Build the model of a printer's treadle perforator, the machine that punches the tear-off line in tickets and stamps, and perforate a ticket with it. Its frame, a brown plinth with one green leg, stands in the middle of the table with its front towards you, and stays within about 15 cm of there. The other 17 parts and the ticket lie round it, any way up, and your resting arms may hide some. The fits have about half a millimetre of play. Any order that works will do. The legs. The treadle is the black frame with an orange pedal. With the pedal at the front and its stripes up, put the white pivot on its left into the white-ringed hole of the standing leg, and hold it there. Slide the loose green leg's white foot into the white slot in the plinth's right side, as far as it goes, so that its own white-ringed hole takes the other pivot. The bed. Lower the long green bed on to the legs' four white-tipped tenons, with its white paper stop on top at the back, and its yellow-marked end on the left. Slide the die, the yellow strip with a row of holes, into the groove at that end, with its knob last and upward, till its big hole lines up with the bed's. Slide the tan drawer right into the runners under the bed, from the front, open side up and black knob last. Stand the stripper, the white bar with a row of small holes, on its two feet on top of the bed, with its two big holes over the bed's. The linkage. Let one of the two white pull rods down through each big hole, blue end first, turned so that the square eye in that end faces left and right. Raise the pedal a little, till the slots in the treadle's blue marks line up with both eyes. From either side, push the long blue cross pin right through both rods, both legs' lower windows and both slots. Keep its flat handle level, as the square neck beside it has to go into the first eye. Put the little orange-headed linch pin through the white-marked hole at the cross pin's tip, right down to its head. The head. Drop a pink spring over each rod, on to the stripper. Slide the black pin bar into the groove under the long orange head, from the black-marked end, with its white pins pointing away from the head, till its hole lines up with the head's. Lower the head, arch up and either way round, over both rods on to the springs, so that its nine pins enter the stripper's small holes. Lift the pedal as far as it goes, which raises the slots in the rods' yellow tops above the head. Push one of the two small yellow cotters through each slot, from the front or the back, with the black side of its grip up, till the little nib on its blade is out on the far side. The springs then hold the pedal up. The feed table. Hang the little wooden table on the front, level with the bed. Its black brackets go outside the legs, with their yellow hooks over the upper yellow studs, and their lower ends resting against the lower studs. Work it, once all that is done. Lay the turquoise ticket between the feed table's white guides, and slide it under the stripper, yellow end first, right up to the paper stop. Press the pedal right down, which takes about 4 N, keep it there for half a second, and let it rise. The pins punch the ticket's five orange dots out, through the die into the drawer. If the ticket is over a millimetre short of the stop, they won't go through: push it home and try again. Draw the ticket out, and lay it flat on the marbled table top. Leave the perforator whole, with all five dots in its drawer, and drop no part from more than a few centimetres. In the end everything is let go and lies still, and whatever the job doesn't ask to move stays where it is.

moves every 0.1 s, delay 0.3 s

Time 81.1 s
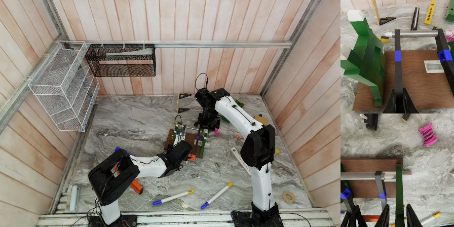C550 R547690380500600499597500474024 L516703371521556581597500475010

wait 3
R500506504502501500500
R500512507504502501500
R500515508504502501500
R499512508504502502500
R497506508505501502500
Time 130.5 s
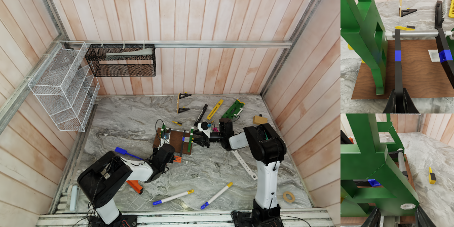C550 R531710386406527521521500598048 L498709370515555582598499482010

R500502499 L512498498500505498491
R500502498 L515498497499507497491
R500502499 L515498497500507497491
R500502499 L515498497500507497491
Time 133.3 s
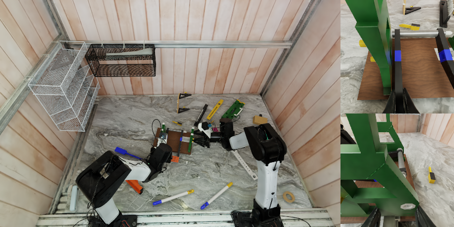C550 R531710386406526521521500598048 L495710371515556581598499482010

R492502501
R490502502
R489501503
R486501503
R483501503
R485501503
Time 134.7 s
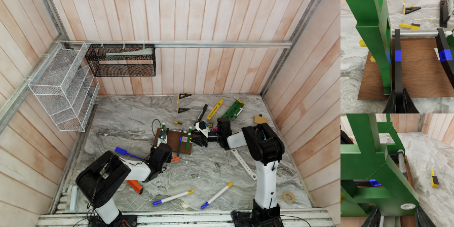C550 R528710386406527519520500598047 L495710371515556581598499482010

hold
R497501501
R494502501
R494502501
R492502502
R492502502
R493502501
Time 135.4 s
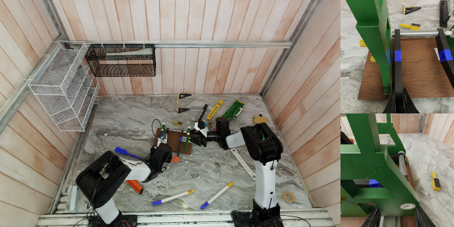C550 R526710386405526519519500598048 L495710371515556581598499482010

R496502501
R498502501
R499502501
R499502501
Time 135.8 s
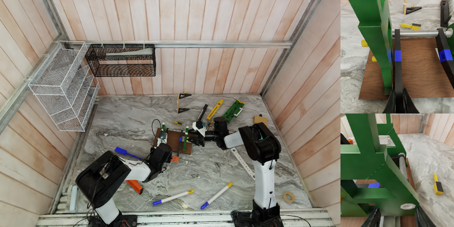C550 R524710387405526518519500598048 L494710371515556582598500483010

R499502500
R499502500
R499502501
R499502501
R499502501
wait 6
R501502500 L501500500500500500514
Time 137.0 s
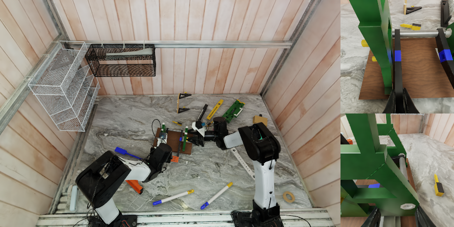C550 R523710387405526518519500598048 L494710371515556582598500483010

L501500500500500500514
L500500500500500500512
R502502500 L500500501
R502502500
R502502500
R502502500
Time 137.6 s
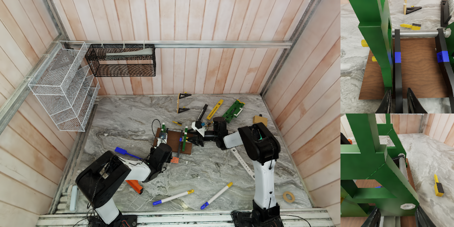C550 R523710387405526519520500598048 L494710371515556582598499483023

R502501500
R502502500
R502501500
R502502500
R502501500
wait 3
R501501500
hold
R501501500
R501501500
hold
hold
R499502500
R496501501
R494502501
R492502502
R493501501
R493501501
R495501501
R495502501
R495502501
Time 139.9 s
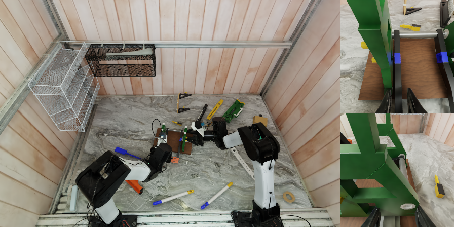C550 R523710387405526518519500598047 L495710371515556582598499483023

R495502501
R495501501
R495501501
R495502501
R495502501
R495502501
R495501501
R495501501
R497502501
R500502500
R499502500
R499501501
R499501501
R499502502
R497502501
R496503501
R496503501
R496503500
R495502501
R494502501
R494502501
R494502501
R494502501
R494502501
R494502501
R494502501
R494502501
R494502501
R495502501
R495502501
R495502501
R495502501
R495502501
R497502501
R500502500
R499502500
R499501501
R499501501
R498502502
R497502501
R496503501
R496503501
R496503500
R494502501
R493502501
R493502501
R493502501
R494502501
R494502501
R495502501
R495502501
R495502501
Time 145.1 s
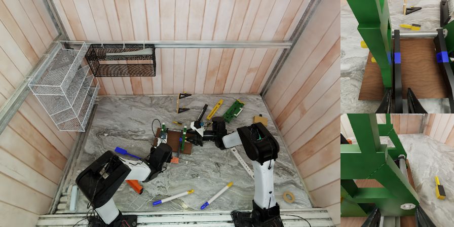C550 R522710387405526518519500598048 L495710371515556582598499483023

R495502501
R495502501
R495502501
R495502501
R495502501
R495502501
R494502501
R493502501
R493502501
R493502501
R493502501
R493502501
R493502501
R494502501
R493502501
R493502501
R494502501
R494502501
R494502501
R493502501
R493502501
R495502502 L499495492
R496502502 L499490484
R497502502499501500504 L496486478
R498502501 L494482475
R499502501499500500514 L492489481
R500502501499500500514 L491498488
R511498498498500500509 L492504493
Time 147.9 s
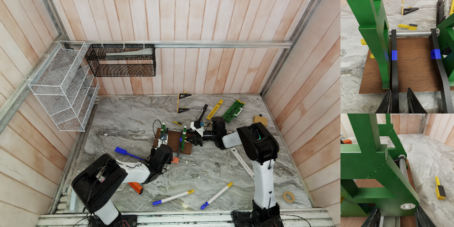C550 R522710387405526518519500598048 L495707368516556582598499481023

R522497490494499500500 L492505494
R528499486489499499500 L494503494
R532500481482500499500 L494502495
R528493482478502498500 L496501496
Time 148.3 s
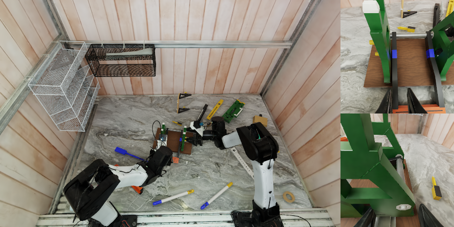C550 R522710389406527521520496598060 L495705365516555582598499482023

R523491479473503498500 L498498498
R529490489468513493505 L500497499
R536489499464524488500
R542479510464533487506
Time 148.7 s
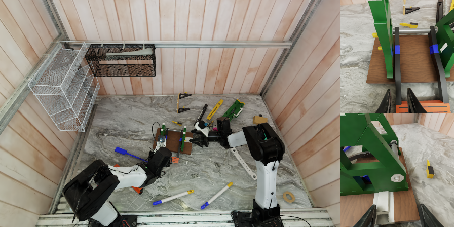C550 R531713388409536523526505596060 L493706364514556581599500483023

R545466520467540488500
R547461523472544490505
R546456526478545491500
R544452529485546493505
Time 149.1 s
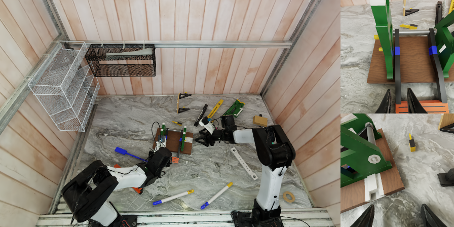C550 R542714390424558530551523583067 L493705364514556582599499483023

R544450533491547494500
R545450533497549495505
R546449532501550496500
R547448530505551497505
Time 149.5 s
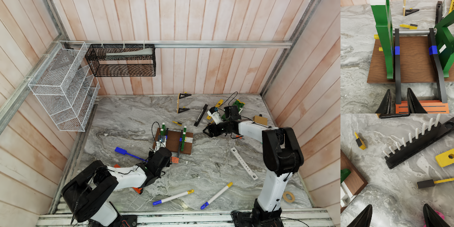C550 R557709398455578544585522548073 L493705364514556582599500483023

R548447530509552498500
R546452528512551498505
R544460525513551498500
R538475524513545498506
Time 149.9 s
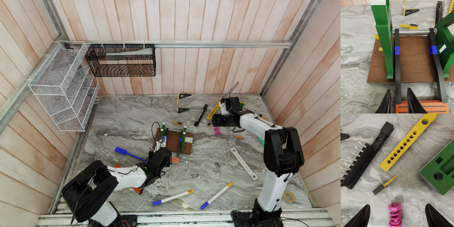C550 R573702408492583555600507504079 L493705364514556582599500483023

R534483524513540497500
R523496526511529501506
R512504529510521505500
R510509527510517507500
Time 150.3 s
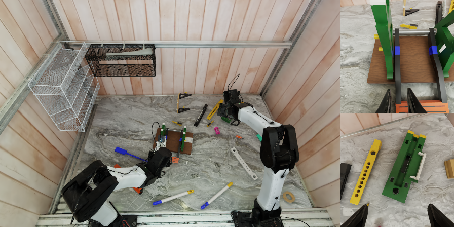C550 R588695416529577557592495460085 L493705364514556582599500483023

R513509525511516507500
R512505520511514507500
R512499519512513507500
R507489518513510508500
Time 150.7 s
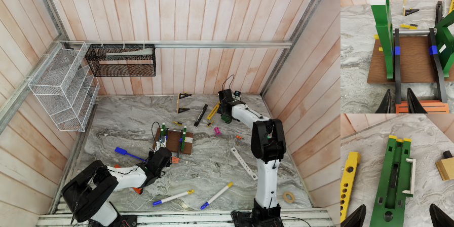C550 R593703422545573551582489443090 L493705364514556582599500483023

R501482517514507509500
R498479515513505509500
R498479514512504509500
R497479514512503509500
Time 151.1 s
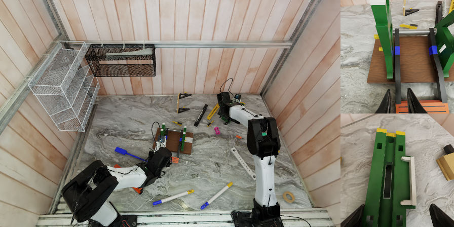C550 R597710424551572546576487437090 L493705364514556582599500483023

R497479514512503509500
R497481512511503508500
R495483510508501507500
R495485506506500506500
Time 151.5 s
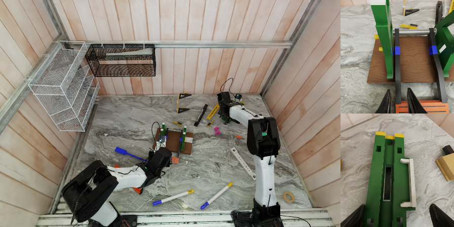C550 R598709425552571547575489435090 L493705364514556582599500483023

R495487504504499504500
R497489501502499502500
R499492500
R500496499
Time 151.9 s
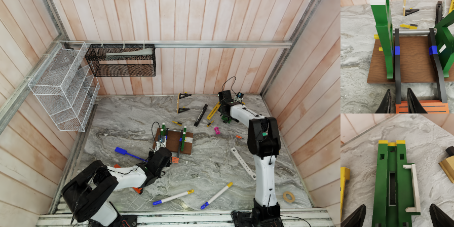C550 R597708427549571551574497432090 L493705364514556582599500483023

hold
hold
R501501499
hold
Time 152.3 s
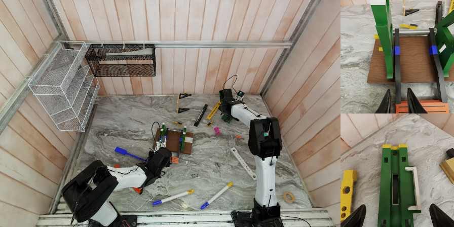C550 R597705428548571553574500433090 L493705364514556582599500483023

hold
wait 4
R501502499
R505507505500499500500
R509512511500498500500
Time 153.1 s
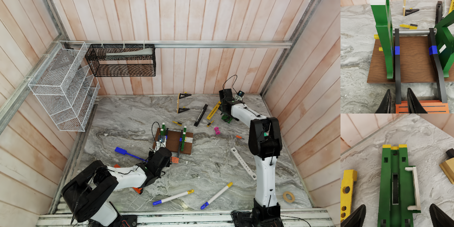C550 R597705428548571552574500433090 L493705364514556582599500483023

R511515514
R511520515
R506528513
R503533510497499500500
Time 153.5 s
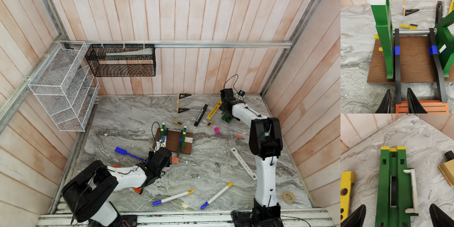C550 R599704429548570553574500433090 L493705364514556582599500483023

R502533509497499500500
R503530508
R502525506498500501482
R500522505499500501482
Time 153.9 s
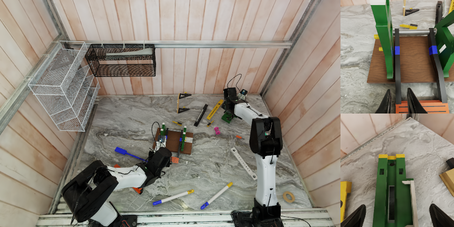C550 R602706432548570553574500433090 L493705364514556582599500483023

R498520504499499501490
R497521502
R497522501
R497522501
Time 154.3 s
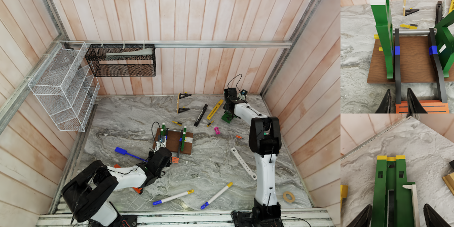C550 R604707433548570553574500433073 L493705364514556582599500483023

R498521500497500500463
R498516499497500500463
R498514497497499500480
R499511496497499500500
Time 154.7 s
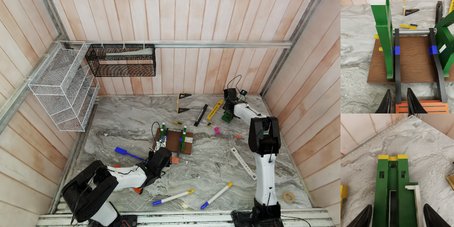C550 R603709434548569554574501433065 L493705364514556582599500483023

R499507496
R499507496
R499507496497500500464
R500507496497500500464
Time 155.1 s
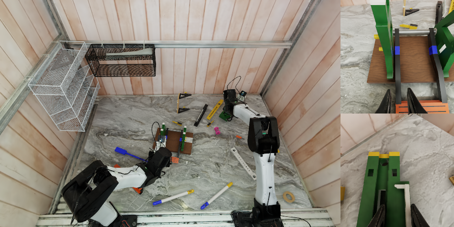C550 R604711435548569554574501433036 L493705364514556582599500483023

R500507496497500500465
R500507496497500500465
R500506496497500500465
R500506496
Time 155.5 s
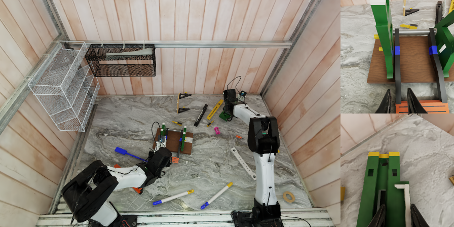C550 R604711435548569554574501433036 L493705364514556582599500483023

R500506496
R500506496
R500506496
R500506496
R500506496
R500496496
R500487496
R500477496
R500467497
R501461498
R501454500
R501456504505500499490
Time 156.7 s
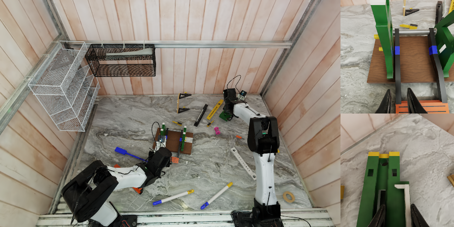C550 R603710434548572551574499432036 L493705364514556582599500483023

R501458507508500499490
R501459510510500499490
R501459511511500499490
R501459511511500499490
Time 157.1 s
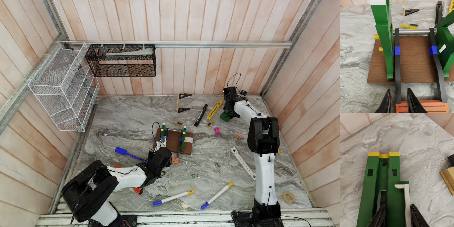C550 R603709431547576545574494433036 L493705364514556582599500483023

R501459511511500499490
R501460511511500499490
R501460511511501500490
R501461512512501500490
R501465513512501500490
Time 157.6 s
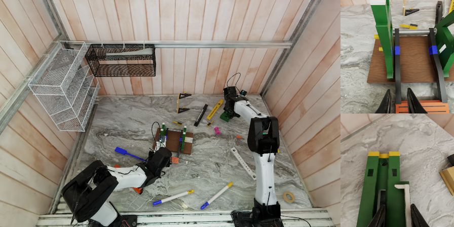C550 R603709430547576545575493434036 L493705364514556582599500483023

R501472512510501500490
R501484510508502500490
R501494508505502500490
R502500504
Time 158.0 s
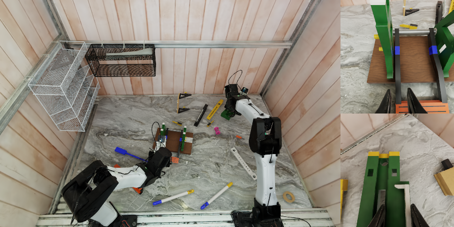C550 R603702431547574548575495434036 L493705364514556582599500483023

R502502502
R502502501
R501503500
R501504500
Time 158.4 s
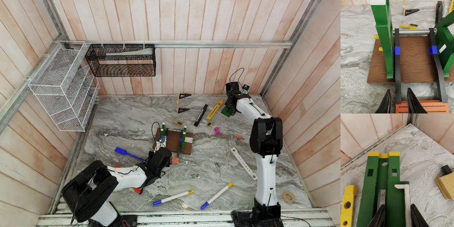C550 R603699433547571552575499434036 L493705364514556582599500483023

R500504500
R500504500
R500504500
R500505499
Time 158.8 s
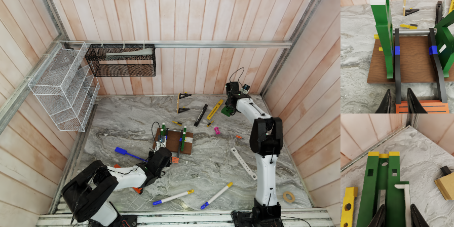C550 R603698433548571552574500433036 L493705364514556582599500483023

R500505499
R500505499
R492508483488492503490 L499492503503497500500
R484510467478486505490 L498483505505492501500
R462499466475471508490 L507470505507491498500
R444481469478458510490 L517457506509492494500
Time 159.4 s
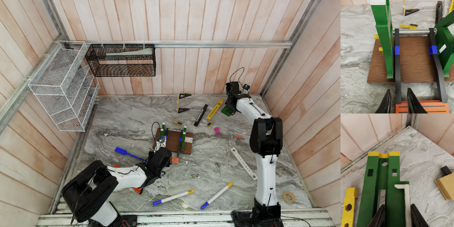C550 R603698433548571552574500433036 L493705364514556582599500483023

R426459476486451511490 L519452507510492491500
R414445480493447511490 L513454505510491491500
R408446477496446511490 L504469504507492494500
R409455471495445509490 L498481504504494497500
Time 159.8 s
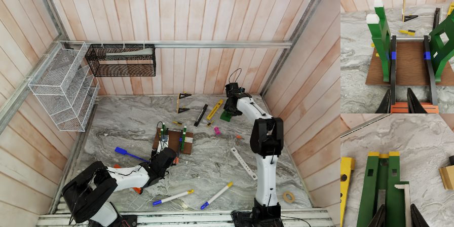C550 R596701426533583545587492452036 L497700364512552585599499487023

R414465464495446508490 L496487504503495498500
R417470461496446507490 L498488504502496499500
R418469457498446507490 L499487505503497498500
R418464456501445508490 L500487505503497498500
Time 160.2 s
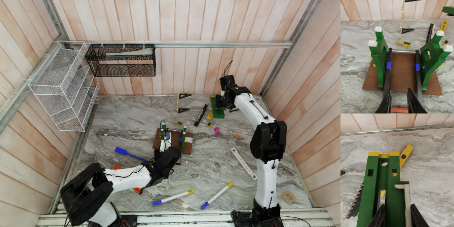C550 R571686423502586552600498498036 L500693364511547588599495491023

R418460453504445510490 L500488504503498498500
R420459450506445511490 L500491503
R425462448508448511490 L500495501
R429464448509450510490
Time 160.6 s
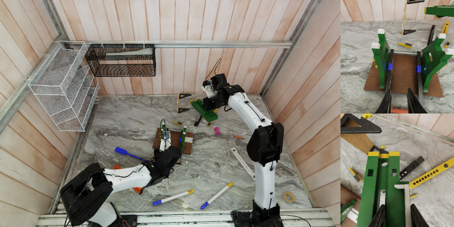C550 R548681415477586545590501544036 L500692365509546588600495493023

R436468449507457511490
R442472451505462511490
R450477455502468512490
R456480458501471512490
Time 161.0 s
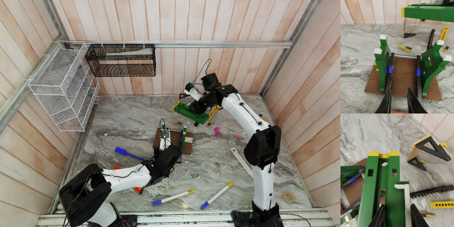C550 R528674405454581536562500579036 L500690365508544589600494494023

R463486462500474511490
R468491466500476510490
R473495473500480510490
R477499479500483509490
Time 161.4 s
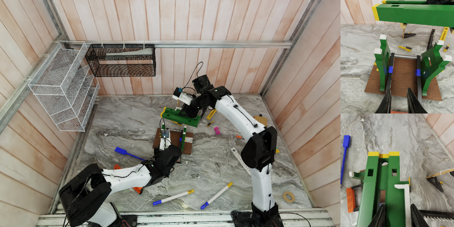C550 R514671396442577526539498592036 L500690365508544589600494494023

R483510480498486508490
R487520479495488506490
R489518479494490505490
R489504480495491506490
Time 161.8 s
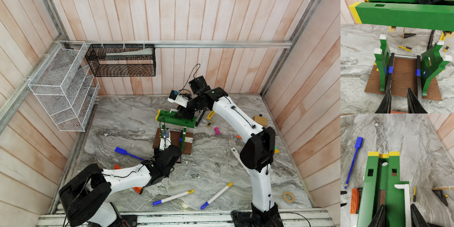C550 R509670394437574522528495596036 L500690365508544589600494494023

R488494483497492508490
R489495482496492507490
R491496481495492506490
R491495480495491506490
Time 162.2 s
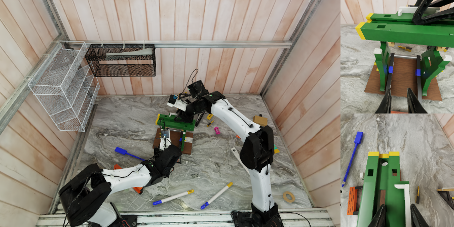C550 R508676393437575520526496597036 L500690365508544589600494494023

R492495481495492506490
R494495483496494505490
R496494487497496504490
R497491492498497503490
